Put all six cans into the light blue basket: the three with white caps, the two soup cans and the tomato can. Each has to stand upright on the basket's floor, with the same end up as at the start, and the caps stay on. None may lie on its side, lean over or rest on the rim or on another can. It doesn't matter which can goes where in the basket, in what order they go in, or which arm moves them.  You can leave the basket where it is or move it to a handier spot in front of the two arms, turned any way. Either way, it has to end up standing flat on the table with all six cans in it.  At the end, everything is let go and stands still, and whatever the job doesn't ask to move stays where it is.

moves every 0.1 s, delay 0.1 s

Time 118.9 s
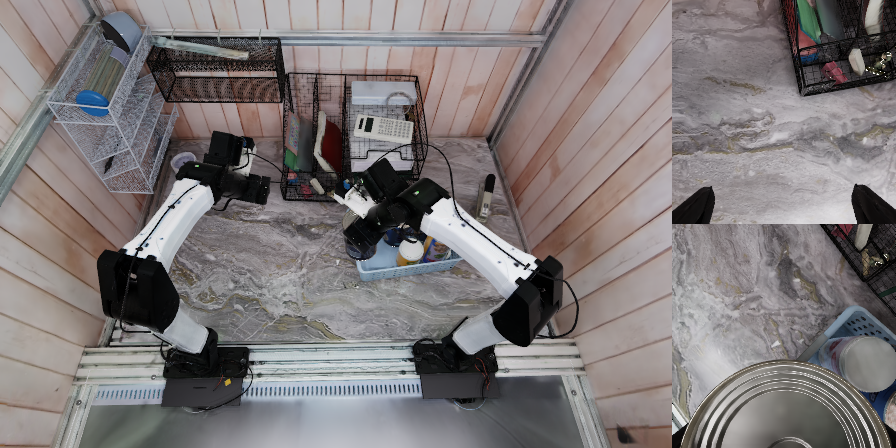C558 R516688362463589528562501578084 L447691395512583554597501477086

R527455506507510508490
R524456508509509508490
R520459508510507509490
R519460509511506509490
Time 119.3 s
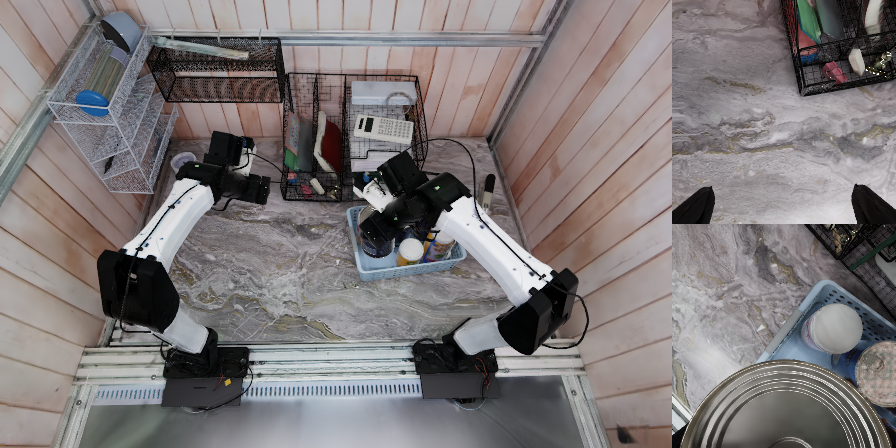C558 R526684363468590530570501572084 L447691395512583554597501477086

R513461508511504509490
R505463507511502509490
R499465506511500509490
R497466506512500509490
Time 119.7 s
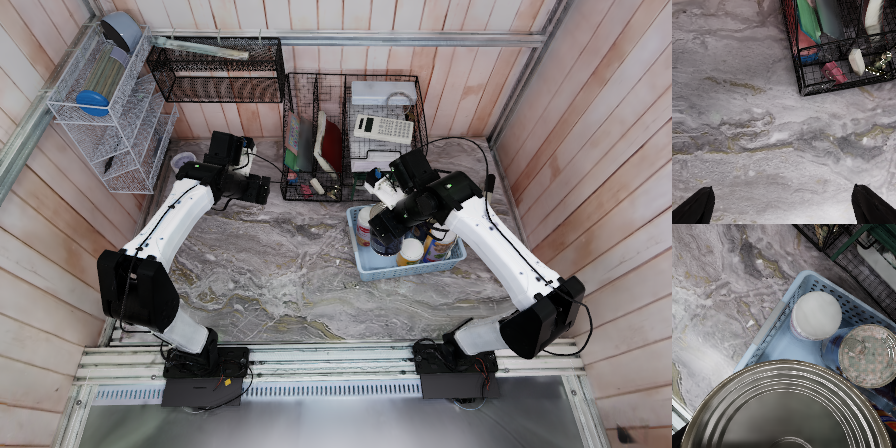C558 R531683363469590532574501568084 L447691395512583554597501477086

R497466506512500509490
R497466506512500509490
R497468507511500509490
R496476507508499507490
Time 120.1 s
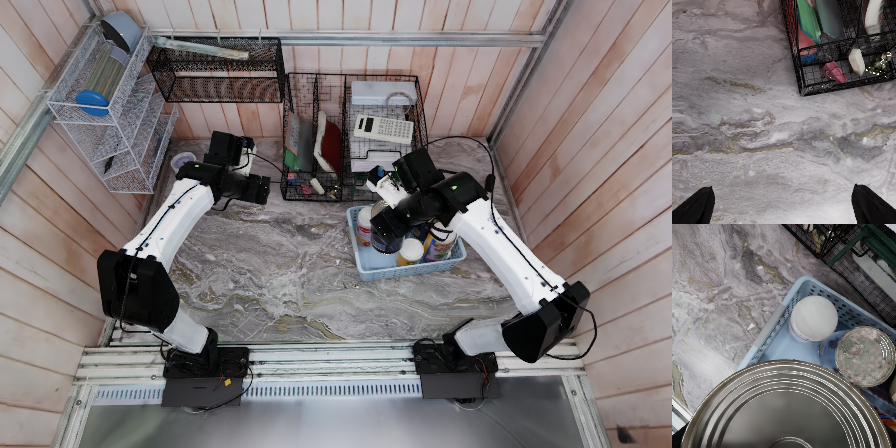C558 R531679363467587536574500568084 L447691395512583554597501477086

R495488507505499504490
R495498505
R496502503
R496508504
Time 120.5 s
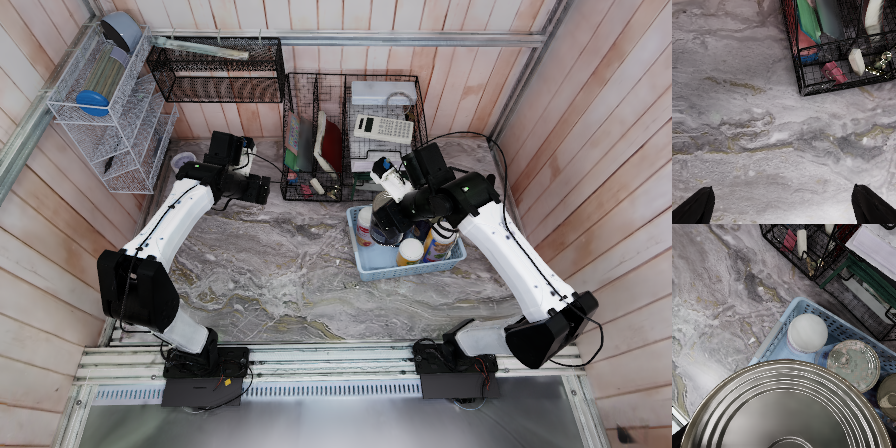C558 R531674364463583541574500567084 L447691395512583554597501477086

R496511504501499500490
R497515504
R498515502
R500514499
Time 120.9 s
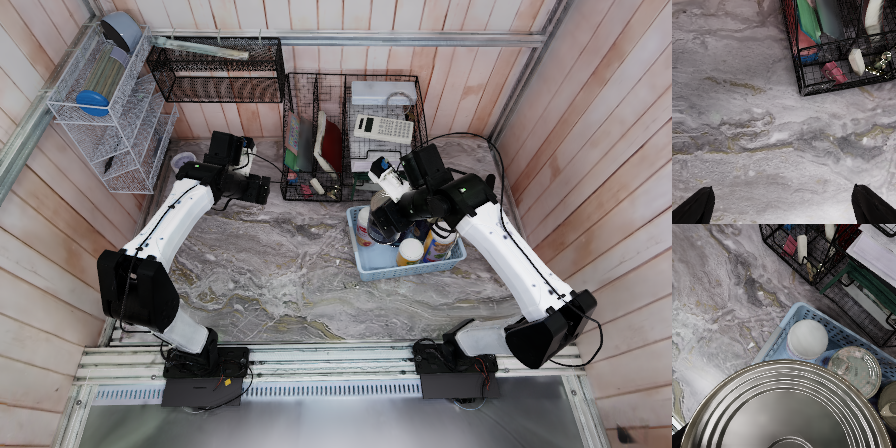C558 R530675366462582542573499568084 L447691395512583554597501477086

R501512498
R501514497499500499490
R502512496
R502507496
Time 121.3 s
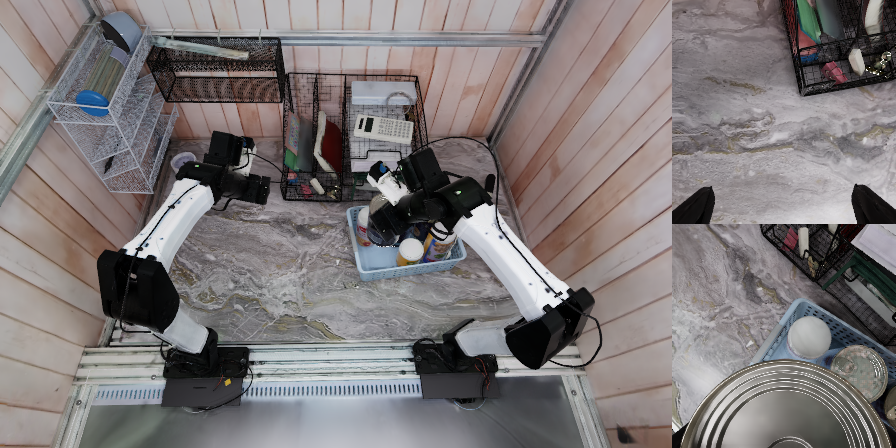C558 R530679366463583541573499568084 L447691395512583554597501477086

R502504497
R502503497
R502504497
R502504496
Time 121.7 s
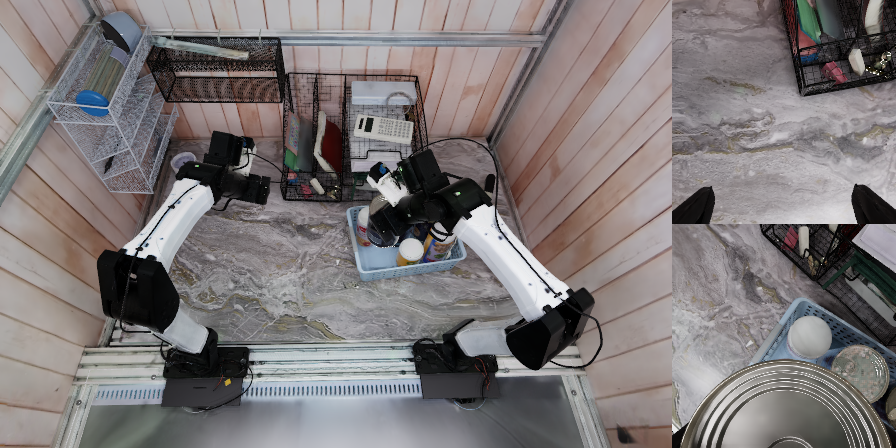C558 R530679366462583541573499568084 L447691395512583554597501477086

R502504497
R501502498
R501502499
hold
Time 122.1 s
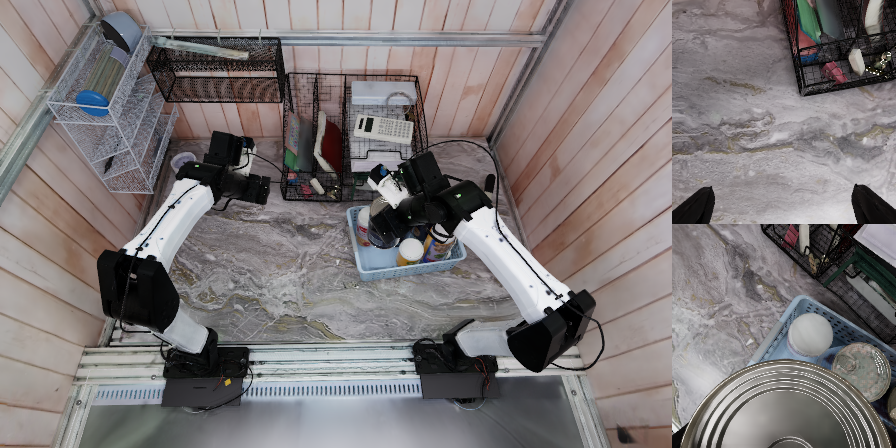C558 R530680365462583541573499568084 L447691395512583554597501477086

hold
hold
hold
R499504503501500501490
R499509505502500502490
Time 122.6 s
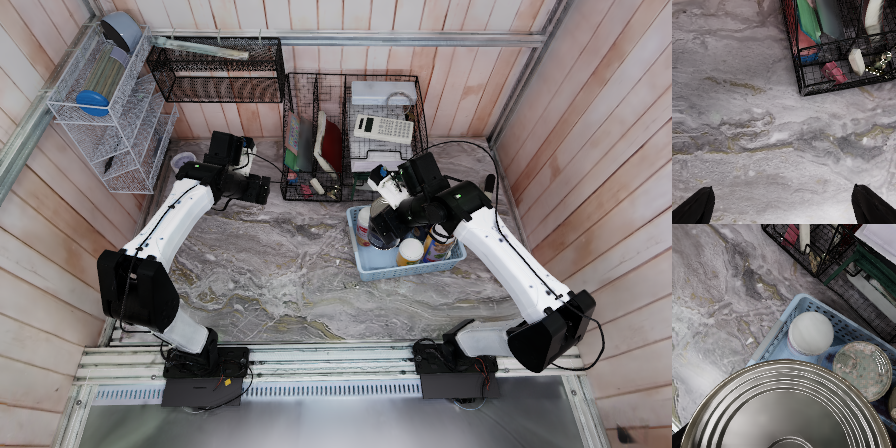C558 R530680365463583541573499568084 L447691395512583554597501477086

R498520506502500502490
R498527507503501502490
R497533508503501502490
R496534509503501503490
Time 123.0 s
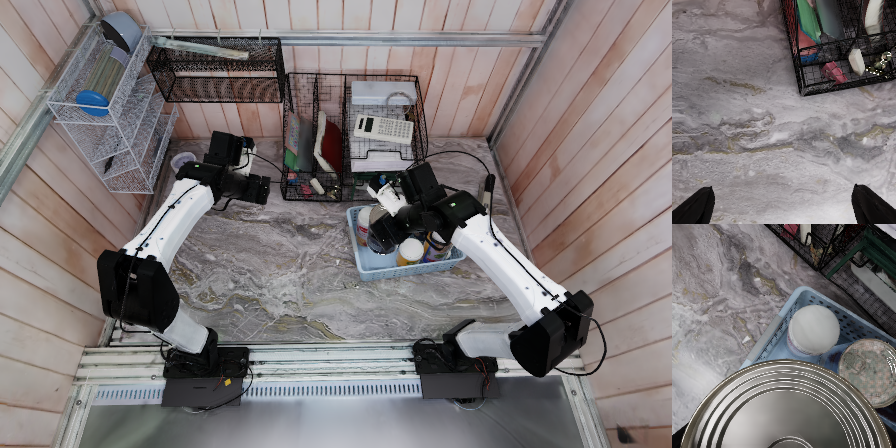C558 R530688365463583541573499568084 L447691395512583554597501477086

R496534510504501503490
R495534511505501504490
R495520510505500504490
R496520509504500503490
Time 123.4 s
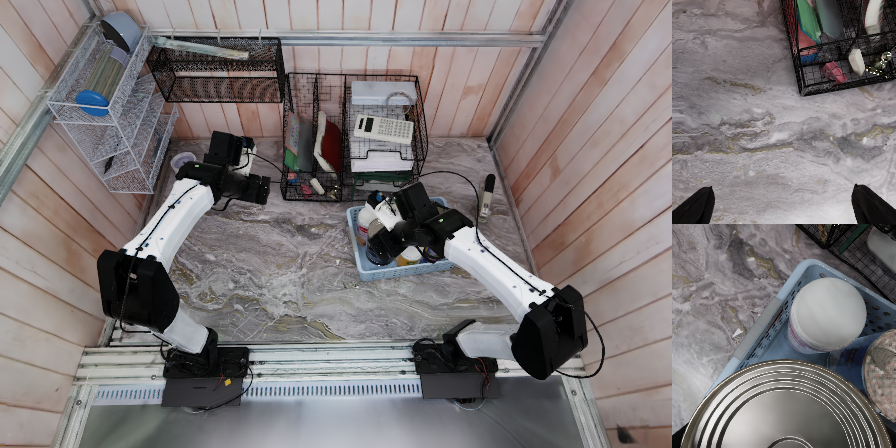C558 R531703364463584540574499568084 L447691395512583554597501477086

R496522509504500503490
R497528507502500502490
R499532503
R499526502499500500490
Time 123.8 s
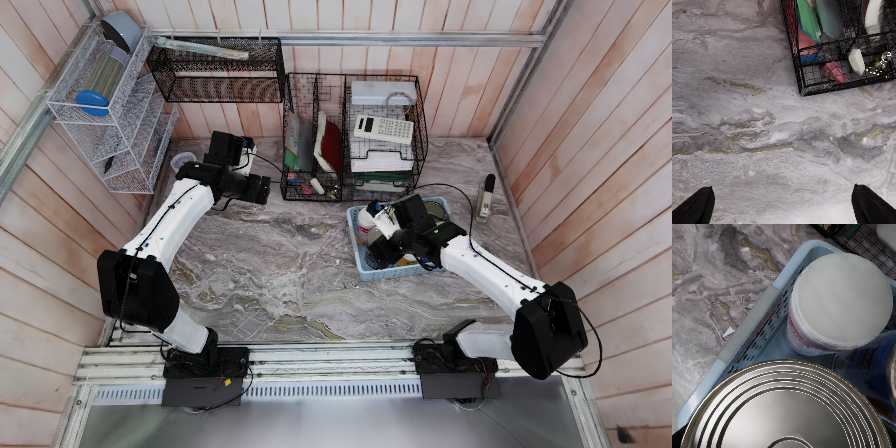C558 R531711365463583542574499568084 L447691395512583554597501477086

R498521503499500500490
R498513504
R498507504
R498505503
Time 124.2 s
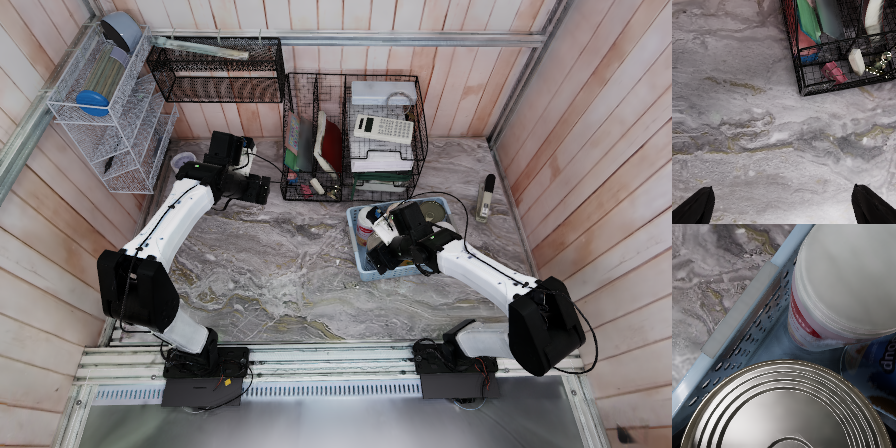C558 R531717364463583542574499568084 L447691395512583554597501477086

R499505502
R499506501498500500514
R500506501
R500506501
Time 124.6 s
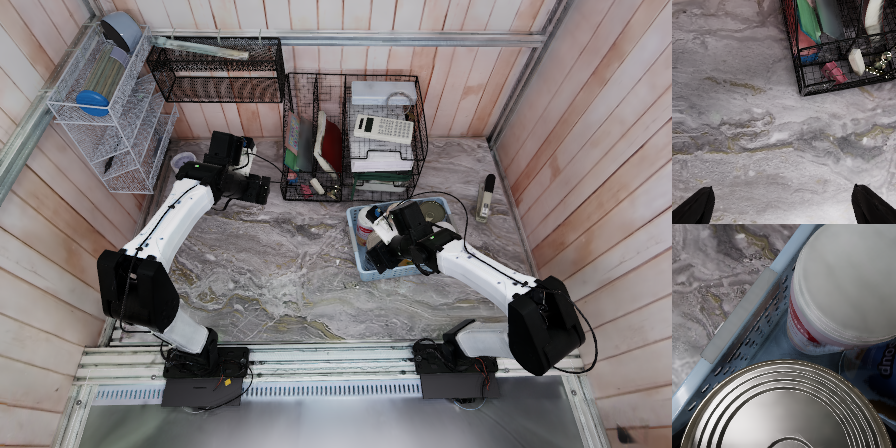C558 R530716366462582543574499568085 L447691395512583554597501477086

R504510496495500498500
R506514492493500496500
R507513492494501495500
R511506485493501494500
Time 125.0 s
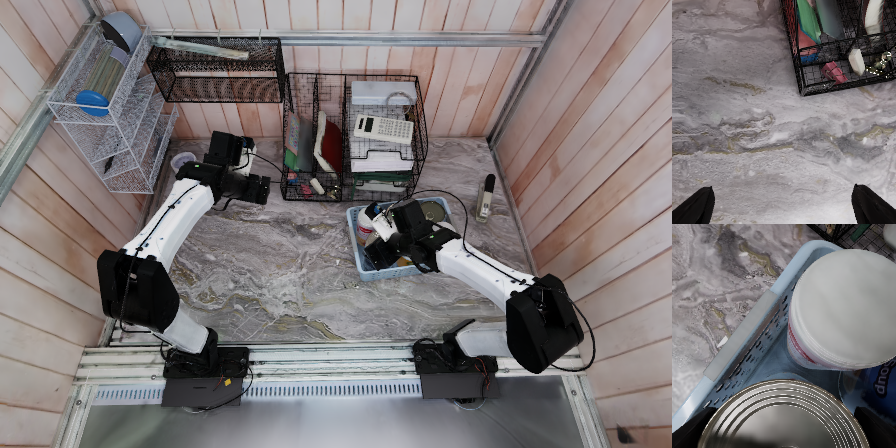C558 R529716367459580544573500568086 L447691395512583554597501477086

R515498479492500494500
R519484475492500495500
R522471472494500496500
R523460471495500497500
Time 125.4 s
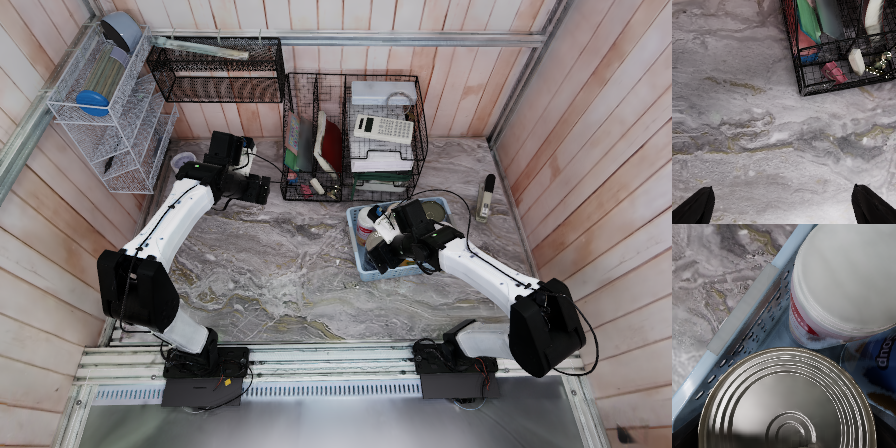C558 R532714363462584540574501568086 L447691395512583554597501477086

R523457468495499497500
R521456473497499498500
R518458477499499500500
R512476481
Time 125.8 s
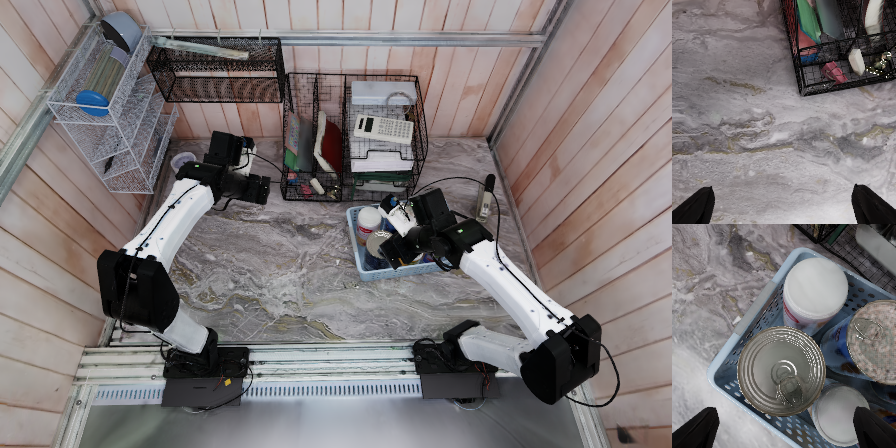C558 R537696359462582543574499567086 L447691395512583554597501477086

R507493484497499499500
R504505487495498498500
R503507489496498498500
R502505491497499499500
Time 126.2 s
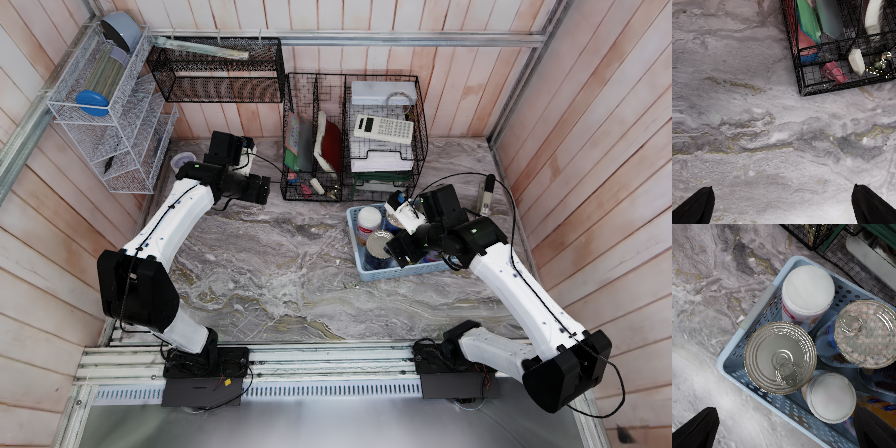C558 R539691357462582544574499567086 L447691395512583554597501477086

R501504492497499499500
R501503494
R500502495
R500501497
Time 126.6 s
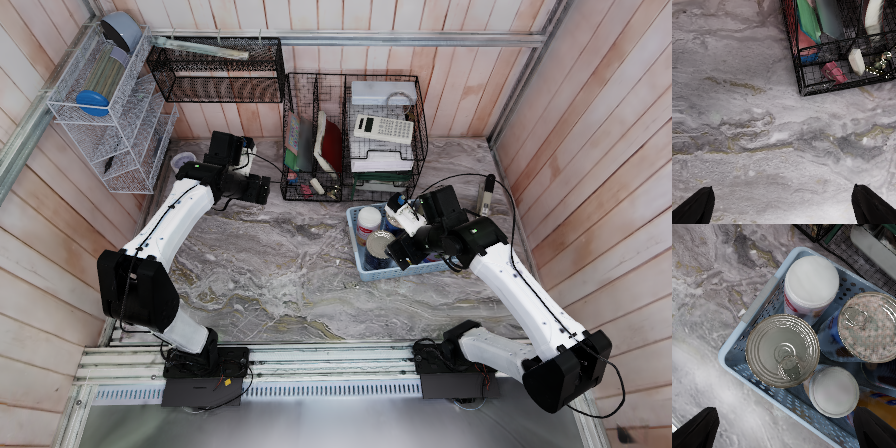C558 R540692356463583542574500567086 L447691395512583554597501477086

hold
hold
hold
hold
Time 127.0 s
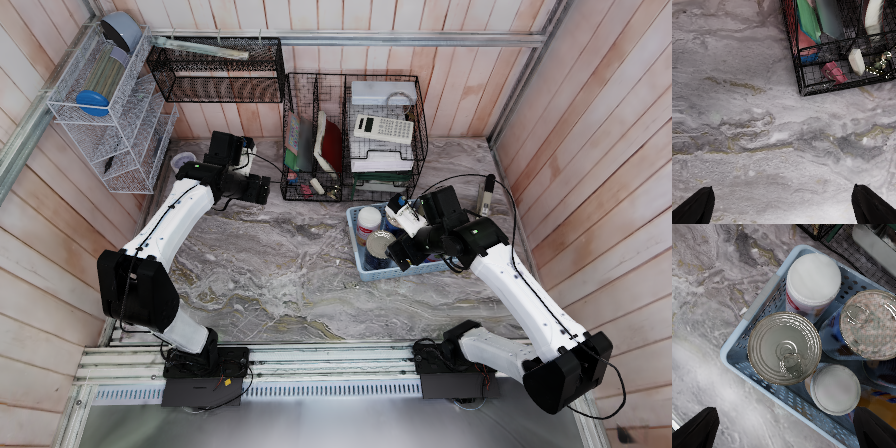C558 R540692355463583541574500567086 L447691395512583554597501477086

hold
hold
hold
hold
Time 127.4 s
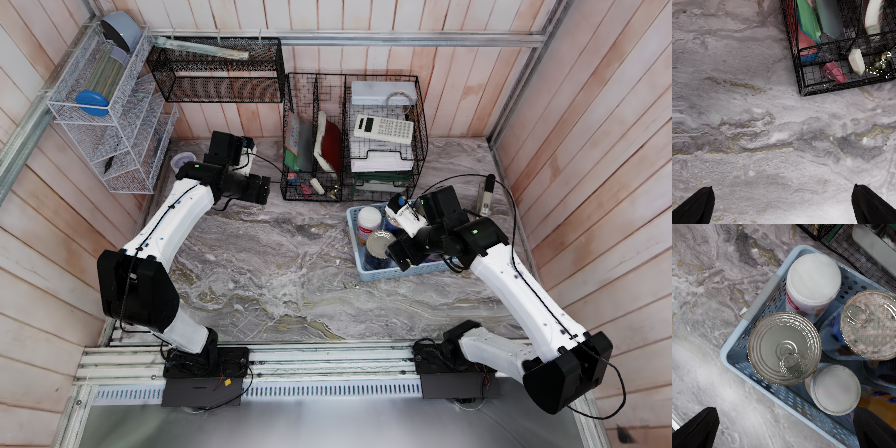C558 R540692355463583541574500567086 L447691395512583554597501477086

hold
hold
hold
hold
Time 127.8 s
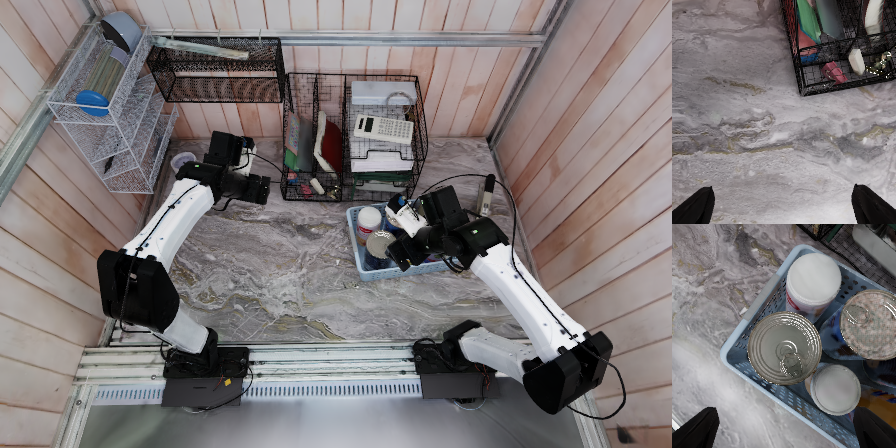C558 R540692355463583541574500567086 L447691395512583554597501477086

hold
hold
hold
hold
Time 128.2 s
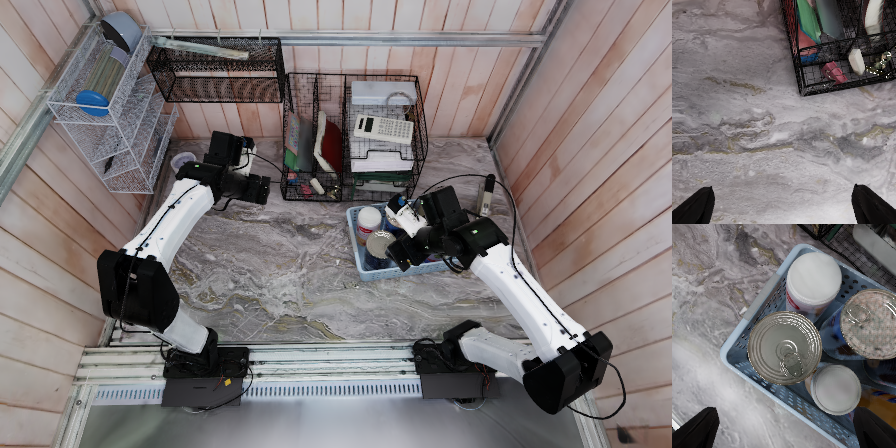C558 R540692355463583541574500567086 L447691395512583554597501477086

done
